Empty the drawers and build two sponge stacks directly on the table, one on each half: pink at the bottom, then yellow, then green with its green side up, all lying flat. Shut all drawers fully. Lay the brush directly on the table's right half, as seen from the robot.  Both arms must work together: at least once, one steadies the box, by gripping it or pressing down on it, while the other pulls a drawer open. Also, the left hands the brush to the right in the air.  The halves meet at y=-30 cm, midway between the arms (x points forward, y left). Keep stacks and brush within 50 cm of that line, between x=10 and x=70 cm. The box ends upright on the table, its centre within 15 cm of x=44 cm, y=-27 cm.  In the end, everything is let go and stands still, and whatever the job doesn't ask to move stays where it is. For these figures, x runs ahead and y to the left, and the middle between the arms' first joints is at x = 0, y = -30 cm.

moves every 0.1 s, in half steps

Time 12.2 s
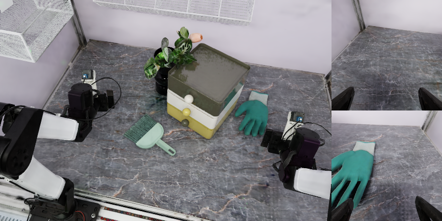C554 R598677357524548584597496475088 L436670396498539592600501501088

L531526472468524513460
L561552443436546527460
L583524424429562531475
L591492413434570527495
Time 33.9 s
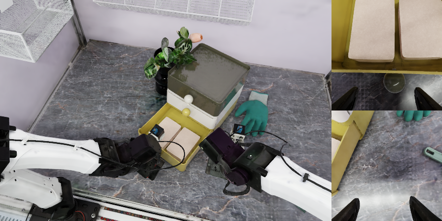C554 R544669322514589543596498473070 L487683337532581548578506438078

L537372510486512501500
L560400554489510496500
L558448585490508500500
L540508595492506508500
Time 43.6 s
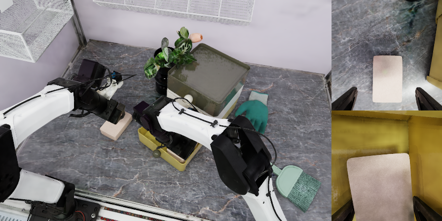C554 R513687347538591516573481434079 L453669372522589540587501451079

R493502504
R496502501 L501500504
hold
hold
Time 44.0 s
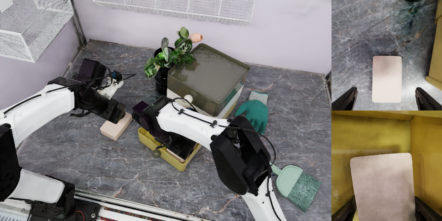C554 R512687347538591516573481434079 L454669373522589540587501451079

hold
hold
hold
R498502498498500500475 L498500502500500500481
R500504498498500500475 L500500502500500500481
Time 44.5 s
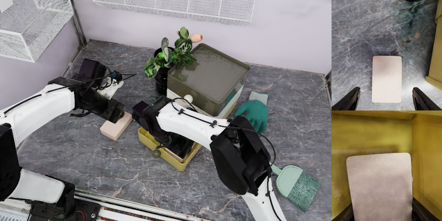C554 R512687347537592516573482434064 L454670373522589540587500451066

R502502498498500498486 L500500502500500500489
R502500498498500498494
R500472498503500505494
R498442498511500512494
R497410497517500519504
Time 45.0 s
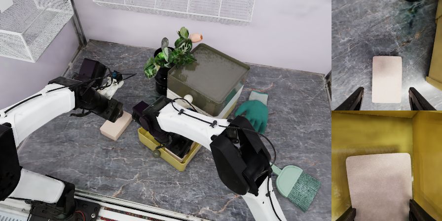C554 R512687347535592517573484434060 L454669373522589540587501451061

R497378495522500524500
R510362490523488521500 L542490486514520491500
R528366479520474516500 L586480472527540482500
R576404448508462498500 L617480438533554474500
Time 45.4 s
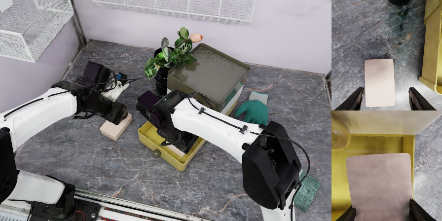C554 R513670344524593526579497439060 L461669370528586542582501443061

R611434427499454488500 L626480414532560470500
R630464415498450482500 L612496407523534474500
R631476419500448482500 L598512408514508478500
R609512440508460490500 L584522417507478484500
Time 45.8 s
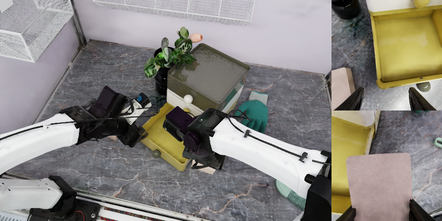C554 R529668329524593526590488458060 L478669354546579541567499426061

R589544459514470497500 L568526429506456488500
R561572480511484495500 L556520438510458491500
R541582493506492492500 L542520441513466495500
R515560513512496497500 L514516472511472495500
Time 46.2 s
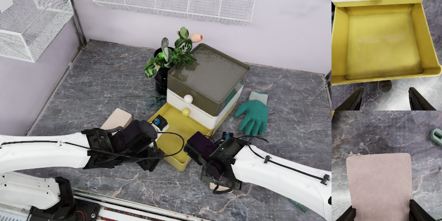C554 R543682318525593525594482471060 L492673337545577546572500430061

R507544521512500499500 L496510499509476496500
R508530519512502499500 L484504518507478496500
R513528513509504496500 L485506516506486499500
R516516509507504496500 L488508509504492499500
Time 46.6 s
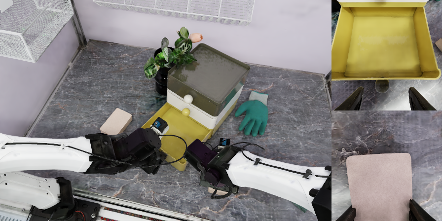C554 R543689318525593526595482473060 L492673337543575551577500436061

R517502511507504496500 L489510507502494502500
R515494511507504496500 L491508504
R515492511507504496500 L495502503
R515494511507504496500
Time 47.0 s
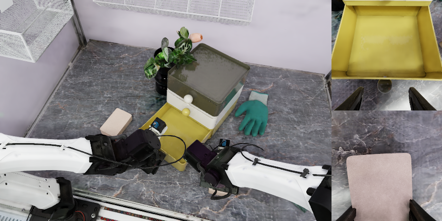C554 R543690318525593526595482473060 L491674338541574553578501437061

R515494511507504496500
R515494511507504496500
R514494509507506496500
R514494509507506496500
R517494511507506496521 L516510509504500491500
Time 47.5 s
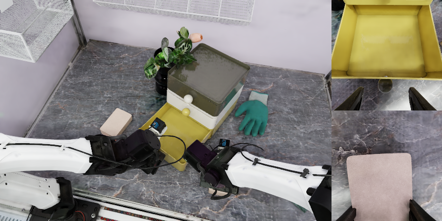C554 R543690318526593526595482473063 L491674338541574553578501437061

R514494509507504496521 L530520516507502484500
R512494509508504498514 L537530526509502484500
R508498508506504501500 L541526536511504485500
R515482501503504497500 L556498547521504477500
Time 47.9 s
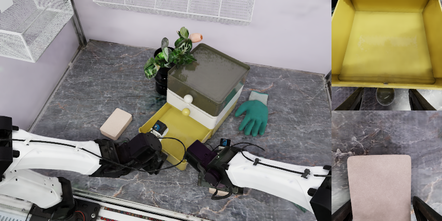C554 R544689319527593527594480473080 L494681341543572555579500439061

R521466495499504494500 L566474555530506469500
R524442490498504492500 L567464559535504465500
R526416488496504491500 L563458561537504465500
R509388521511500502500 L561456562539502464500
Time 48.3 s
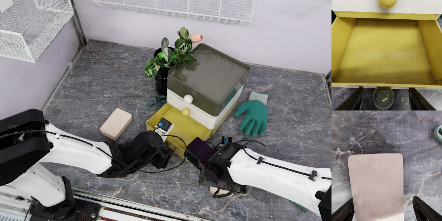C554 R544683318528593525594478473080 L500682348550560563578499438061

R495374548520494508500 L559454560539502464500
R502368582533492511500 L557452559541502464500
R513364604543490509500 L554450557541502464500
R536354613550492503500 L547468555536502471500
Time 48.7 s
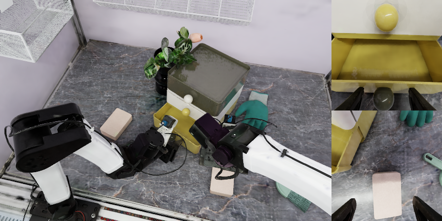C554 R542669328521591535596488475080 L506682355556546569578499438061

R547342616555494500500 L543488554532502478500
R558332610557494497500 L548496559522502487500
R566326602558496493500 L557492563515504493500
R559332595547490491500 L561474560512506491500
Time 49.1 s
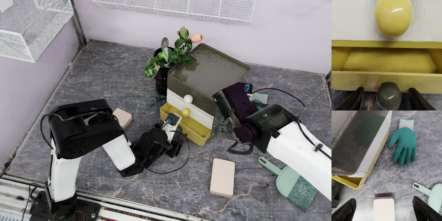C554 R550646346518580557597495476080 L512686365556537574580501439061

R547338596537484490500 L557472553510506491500
R512368616519472496500 L546482539507506494500
R481404632502460502500 L540490532505506497500
R460450638491456506500 L529496518504506499500
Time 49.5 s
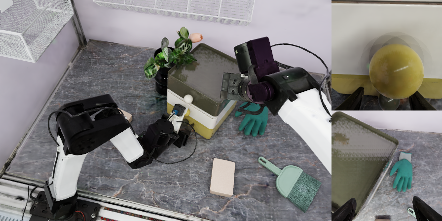C554 R552628363514574566599496484080 L517682371557532576580500440061

R453476634488456509500 L521500510502508500500
R464500601490466509500 L515500505502506500500
R476512575492478508500 L515500505502506500500
R490528539491488504500 L513500505
